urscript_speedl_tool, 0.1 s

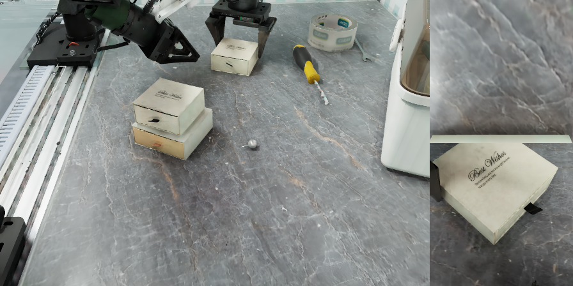R -54 338 669, 72 62 32, 42 -2 -91, 28. L 49 364 742, -2 100 0, 94 2 -34, 79. Camera 388, 0 64 77, 100 1 0

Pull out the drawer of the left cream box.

speedl(in_tool([0.000, 0.000, 0.000, 0.00, 0.00, 0.00]), a=5) # right
rq_move(176) # right
speedl(in_tool([0.000, 0.000, 0.000, 0.00, 0.00, 0.00]), a=5) # left
rq_move(48) # left
